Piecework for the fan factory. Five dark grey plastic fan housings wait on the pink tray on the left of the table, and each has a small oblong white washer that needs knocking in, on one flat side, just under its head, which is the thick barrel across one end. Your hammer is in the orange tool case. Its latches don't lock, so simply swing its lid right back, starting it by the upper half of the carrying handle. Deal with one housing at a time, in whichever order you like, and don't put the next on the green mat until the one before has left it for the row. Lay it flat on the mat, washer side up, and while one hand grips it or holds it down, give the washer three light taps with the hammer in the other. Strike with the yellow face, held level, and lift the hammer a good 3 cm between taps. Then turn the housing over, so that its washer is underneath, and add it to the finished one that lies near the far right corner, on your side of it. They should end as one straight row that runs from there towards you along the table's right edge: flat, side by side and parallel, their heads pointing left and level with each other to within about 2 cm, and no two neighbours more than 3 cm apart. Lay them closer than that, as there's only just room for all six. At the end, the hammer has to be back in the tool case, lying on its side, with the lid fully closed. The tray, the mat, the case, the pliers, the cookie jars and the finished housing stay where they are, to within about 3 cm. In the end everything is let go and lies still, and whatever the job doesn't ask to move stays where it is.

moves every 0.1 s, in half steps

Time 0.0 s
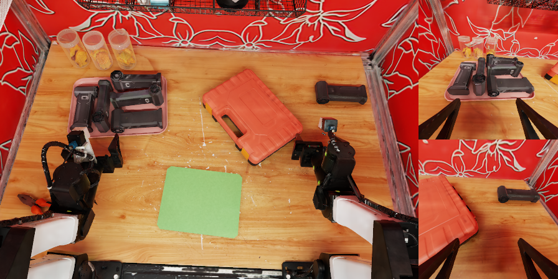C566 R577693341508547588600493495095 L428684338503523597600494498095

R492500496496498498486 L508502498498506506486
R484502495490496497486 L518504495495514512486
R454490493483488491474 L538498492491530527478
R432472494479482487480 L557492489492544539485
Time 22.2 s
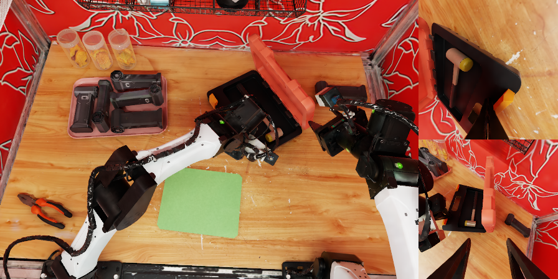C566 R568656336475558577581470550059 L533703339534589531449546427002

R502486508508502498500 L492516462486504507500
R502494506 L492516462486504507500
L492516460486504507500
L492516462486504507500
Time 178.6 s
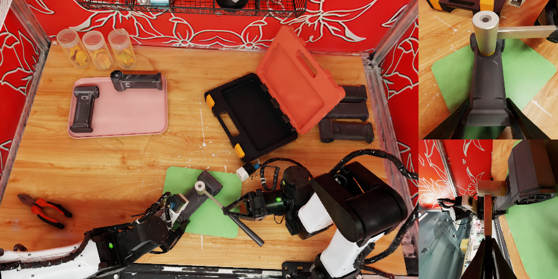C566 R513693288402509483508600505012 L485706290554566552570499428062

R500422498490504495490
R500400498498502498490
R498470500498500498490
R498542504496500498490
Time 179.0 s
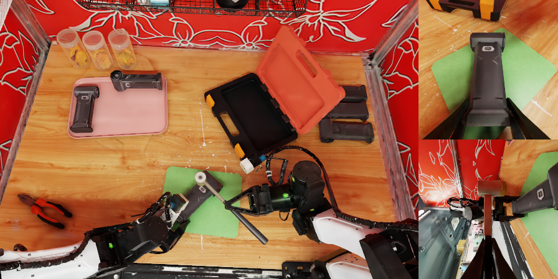C566 R513679289401508486507599510012 L485706290554566552570499428062

R498602502486500495490
R502612494488500495490
R500520496504498502490
R500464498494502496490
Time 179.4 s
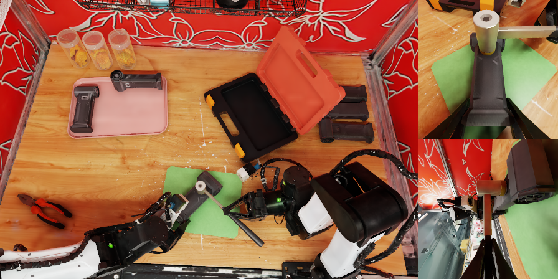C566 R513692288402510484509599504012 L485706290554566552570499428062

R500420498492504494490
R498398498498502498490
R498468500498500500490
R496542504494500498490
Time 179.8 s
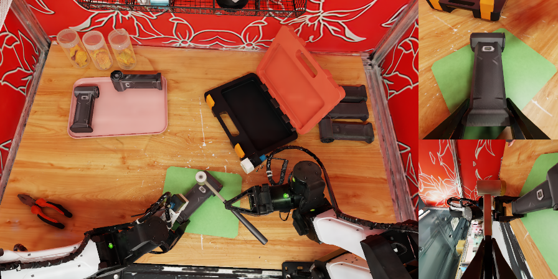C566 R513677288401508486506599513012 L485706290554566552570499428062

R498602502484500495490
R500612494486498495490
R498518496504498502490
R498458500498500498490
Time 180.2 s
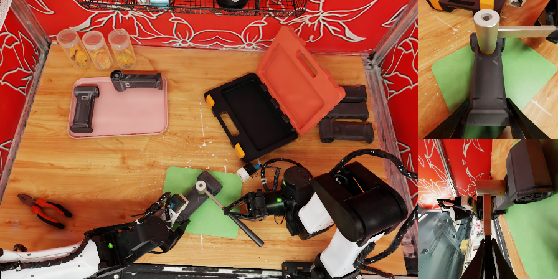C566 R513692288402510484509599504012 L485706290554566552570499428062

R500446500492504494490
R500456498494502496490
R500480500485504491490
R500482504481508487490
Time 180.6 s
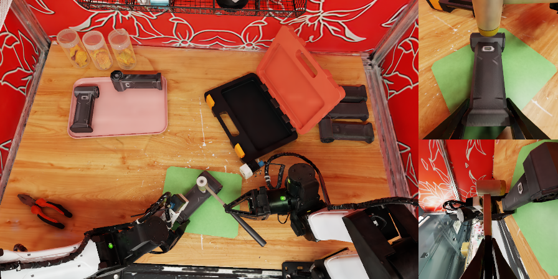C566 R514685288402511487511599502012 L485706290554566552570499428062

R501466512489516483490
R503462516495522478490
R509476520494530470490
R515492519492534462490
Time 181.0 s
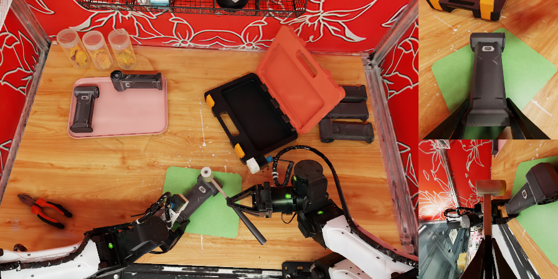C566 R515677291402519499519598501012 L485706290554566552570499428062

R525506519493538450490
R535512520497542442490
R551522521502546432490
R565532520508548423490
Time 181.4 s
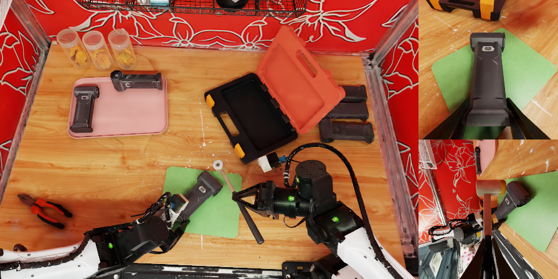C566 R519677293412543519543590494012 L485706290554566552570499428062

R583544519511546415490
R597550523517544411490
R610552526523540407490
R614550526527534404490
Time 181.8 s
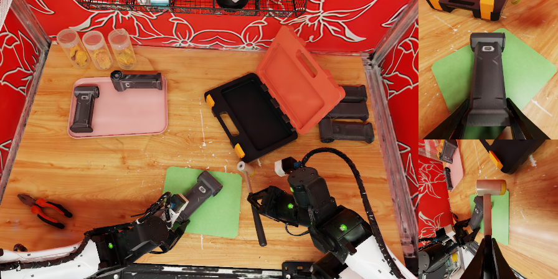C566 R529684294438570534571569488012 L485706290554566552570499428062

R618544529533528404490
R618534535537524404490
R617530542539520408490
R612532540539518408490
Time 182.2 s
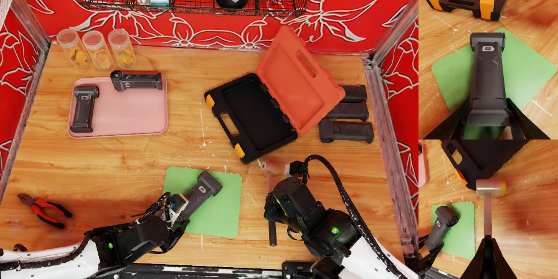C566 R542693296476585547593534487012 L485706290554566552570499428062

R598532533532514420490
R582526527528510432490
R556502527524508457490
R535484524523504473490
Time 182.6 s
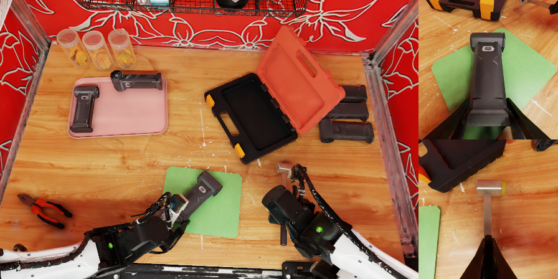C566 R553701298506584555599502486012 L485706290554566552570499428062

R521478521519504483490
R517480517515504487490
R517484513511504487490
R519486511509504487490
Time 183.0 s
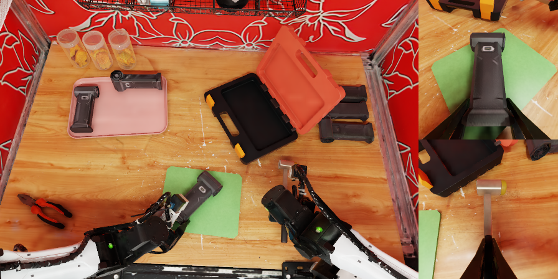C566 R553700299507582557599501486012 L485706290554566552570499428062

R517486509509504489490
R512488505508502492490
R508492504504502496490
R506494502
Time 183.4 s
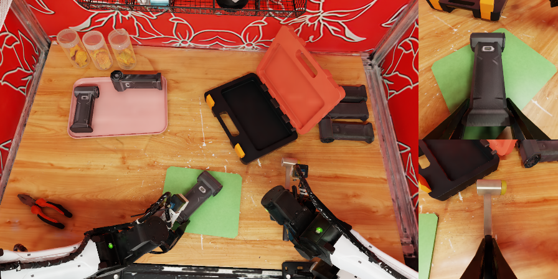C566 R554699300511579560599498485012 L485706290554566552570499428062

R504498500
hold
hold
hold
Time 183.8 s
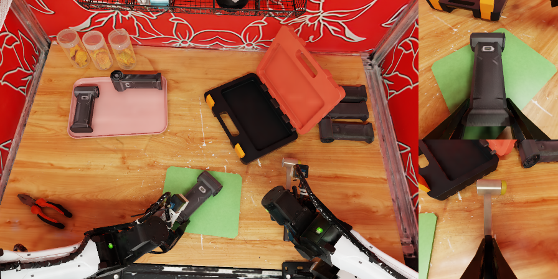C566 R555699300512579560599497485012 L485706290554566552570499428062

hold
R496506502 L496500498498500502490
R494514504502500502490 L494498498498500504490
R492532504 L494476496496500504490
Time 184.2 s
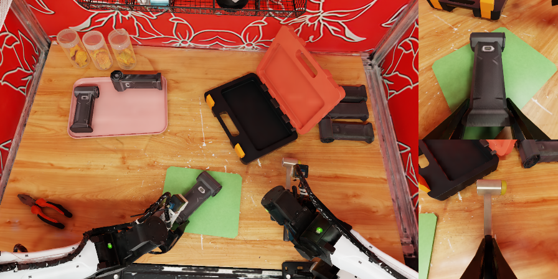C566 R555699300511579561599497485012 L484706290554567552570500428062

R494548502 L496456496494500504490
R500556500 L508430500484498499490
R500548500 L524406507475494489490
R496530504 L543394522459484476490
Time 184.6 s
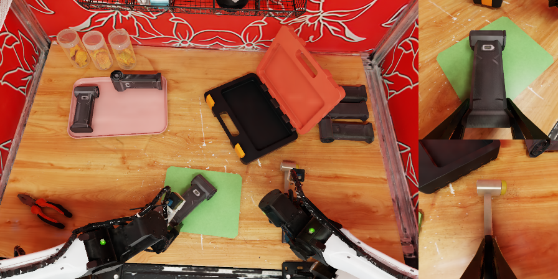C566 R555706300513579559599495485012 L481702288547577543570497429062

R496518504 L560386531446476465490
R498512502502500502524 L572386538438468457490
R502512500500500500524 L582388539431466452490
R504504496498500498519 L584390539431464452490
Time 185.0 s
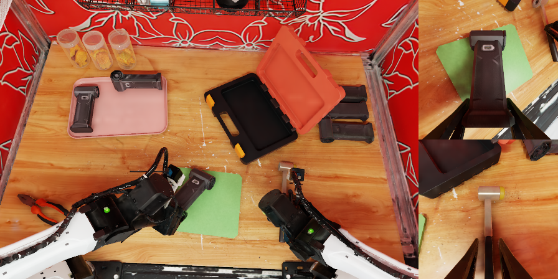C566 R554706301512577563599498484034 L484694293546586522581469450062

R507500488492498496500 L582394541429462452490
R499476486494490494511 L578396540429460454490
R491454486498484492511 L576398538427460456490
R471440488507466488516 L574400536428460458490
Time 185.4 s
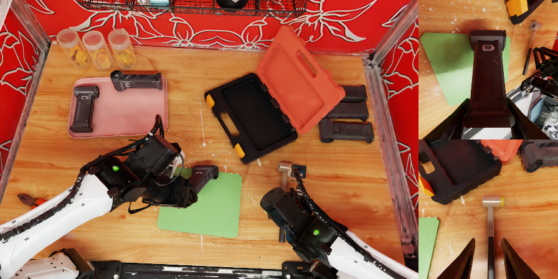C566 R553698303508574567599499488047 L489686299553585498584447488062

R457442484515452481511 L572402538428460460490
R443452483523436475516 L570402538428458462490
R433454488528426472511 L568404540426458462490
R423454490534420470514 L566404542426458462490
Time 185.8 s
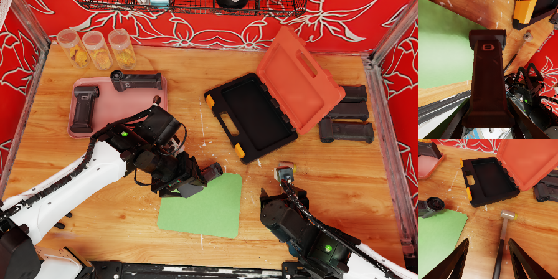C566 R543686301490562578598492519067 L494680302562575478577444531062

R417456493538416472509 L565402544426458462490
R411462489540414470505 L561404547434462464490
R405460487540410472500 L559404547444466463490
R399462484539410474500 L551412543464476466490
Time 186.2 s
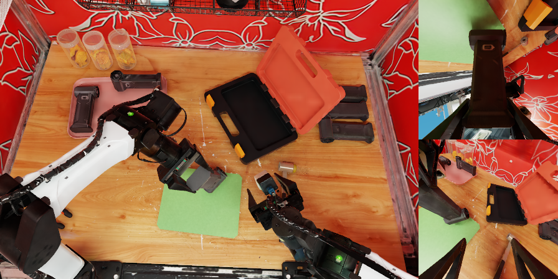C566 R534678301470547583586475545073 L498677305571562467566458563062

R399460482539410476500 L544422540478482467490
R415474483531424480500 L536432536494490470490
R429484484523436485500 L532438536507494474490
R447500481512454491500 L530444536515498475490
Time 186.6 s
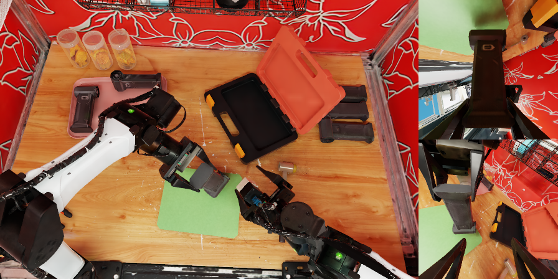C566 R524671301448537577563456564073 L500674304575555464559467574062

R459506480504466496500 L528446538517498475490
R469508482500476500500 L528446538519500475490
R475512483496480500500 L528446538519500475490
R477512485496484502500 L526452535517500477490
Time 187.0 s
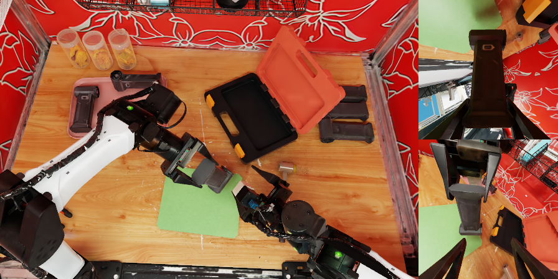C566 R522670300444536575558452566073 L502671307578552465557462573062

R479514485494484502500 L519468525513500483490
R483512487494488502500 L511484513509500489490
R489512489496490502500 L506494508506500496490
R494512492496494500500 L502498506
